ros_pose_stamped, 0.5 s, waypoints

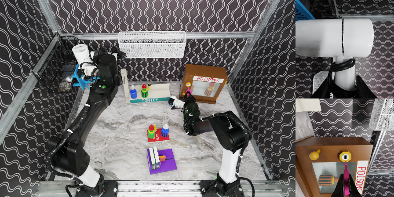R 490 -190 165, 99 -14 1, -1 0 100, 7. L 475 282 450, 86 51 0, -1 0 100, 43. Camera -122 51 888, 62 1 -78, 0 -100 -1
right_pose: {position: {x: 0.4903, y: -0.1899, z: 0.1649}, orientation: {x: 0.530, y: 0.461, z: 0.467, w: 0.536}}
right_gripper: {position: 0.0066}
left_pose: {position: {x: 0.4755, y: 0.2823, z: 0.4500}, orientation: {x: 0.348, y: 0.614, z: 0.615, w: 0.352}}
left_gripper: {position: 0.0435}

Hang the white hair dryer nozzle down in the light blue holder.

right_pose: {position: {x: 0.4903, y: -0.1899, z: 0.1648}, orientation: {x: 0.530, y: 0.462, z: 0.466, w: 0.537}}
right_gripper: {position: 0.0000}
left_pose: {position: {x: 0.4782, y: 0.2839, z: 0.3836}, orientation: {x: 0.353, y: 0.616, z: 0.614, w: 0.346}}
left_gripper: {position: 0.0000}
